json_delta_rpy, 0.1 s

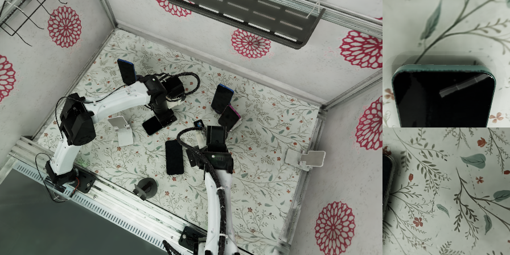R 316 -150 114, 25 26 -93, 71 -70 0, 92. L 391 77 42, -2 1 -100, -50 -86 0, 92. Camera 161 -170 853, 27 13 -95, 43 -90 0

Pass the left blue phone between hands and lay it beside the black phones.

{"right": {"grip": 1.00}, "left": {"position": {"x": 1.2, "y": 7.4, "z": 13.0}, "rotation": {"roll": -0.7, "pitch": -3.0, "yaw": 2.1}, "grip": 1.00}}
